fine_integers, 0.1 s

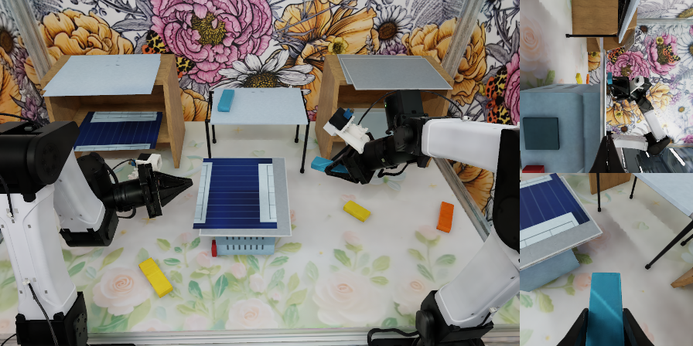R 353 -176 155, 43 65 -63, 84 -54 2, 29. L 320 143 138, 30 -95 0, 0 0 100, 0. Camera -246 11 664, 75 -3 -66, -3 -100 2
35262,-17626,15512,-22106,-12272,-10620,2891,31962,14279,13757,15594,2393,2370,0

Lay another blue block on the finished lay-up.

38518,-16164,20474,-23040,-10498,-11764,1491,31957,14279,13753,15594,2396,2367,0
